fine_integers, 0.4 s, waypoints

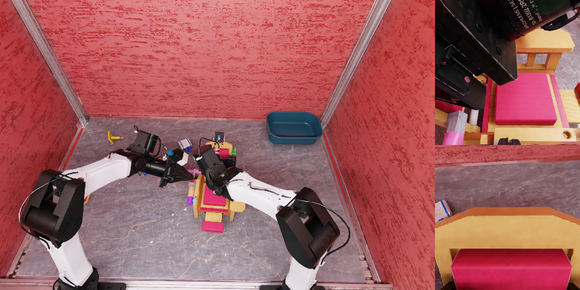R 412 -69 151, 84 -5 -54, -6 -100 0, 70. L 331 27 145, -6 -92 -39, -100 6 1, 0. Camera -117 -55 872, 63 -1 -78, 1 -100 2
41178,-6944,15114,27318,-849,14941,6965,33141,2717,14497,14421,-15259,9491,0

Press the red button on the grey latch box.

40841,-6832,15299,27055,-834,15377,5896,33233,3319,16203,14276,-15342,9680,0
